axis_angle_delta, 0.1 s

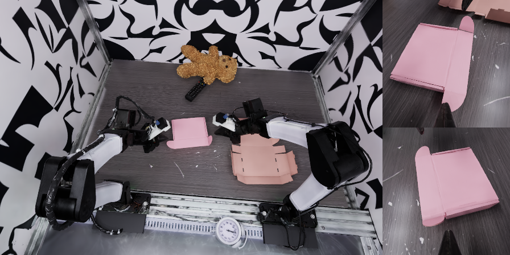R 290 -38 79, 6 78 -62, 100 -5 3, 0. L 244 175 82, 32 -72 -62, -92 -40 -1, 0. Camera -120 46 840, 49 3 -87, 8 -100 1

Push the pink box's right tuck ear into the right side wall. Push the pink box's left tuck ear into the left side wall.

right position: -0.4 -0.7 -0.9; rotation: -0.18 0.97 -0.18 2.5
left position: -0.4 0.1 -0.8; rotation: -0.01 0.92 0.40 2.1
